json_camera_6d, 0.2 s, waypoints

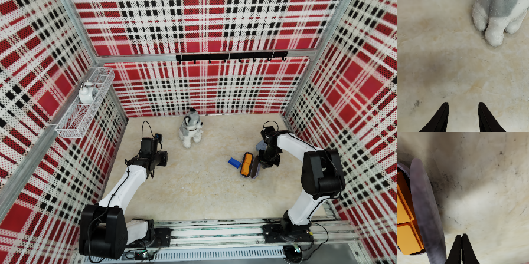R 351 181 909, 2 66 75, 93 27 -26, 0. L -187 122 869, 9 0 100, 99 7 -9, 38. Camera 881, -2 -65 -76
{"right": {"position": [0.351, 0.181, 0.909], "rotation": [0.375, -0.701, 0.607, 0.927, 0.270, -0.260], "gripper": 0.000}, "left": {"position": [-0.187, 0.122, 0.869], "rotation": [0.072, -0.997, -0.009, 0.993, 0.072, -0.093], "gripper": 0.038}}

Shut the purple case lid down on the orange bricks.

{"right": {"position": [0.330, 0.174, 0.915], "rotation": [0.385, -0.706, 0.595, 0.923, 0.288, -0.255], "gripper": 0.000}, "left": {"position": [-0.188, 0.123, 0.868], "rotation": [0.072, -0.997, -0.007, 0.993, 0.072, -0.093], "gripper": 0.039}}
